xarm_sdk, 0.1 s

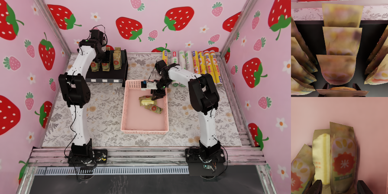R 350 -43 43, -11 45 -88, 99 6 -9, 50. L 549 255 151, 47 -1 -88, -5 -100 -2, 32. Camera -167 -3 889, 51 1 -86, -1 -100 -1
right.set_servo_cartesian([349.6, -42.6, 43.1, -174.0, -27.2, 90.7])
right.set_gripper_position(450)
left.set_servo_cartesian([548.7, 254.7, 151.4, -178.9, -28.3, -3.3])
left.set_gripper_position(290)

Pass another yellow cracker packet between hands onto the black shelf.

right.set_servo_cartesian([349.9, -41.5, 26.6, -172.9, -26.8, 90.1])
right.set_gripper_position(399)
left.set_servo_cartesian([546.1, 256.1, 147.1, -179.0, -27.8, -3.0])
left.set_gripper_position(274)
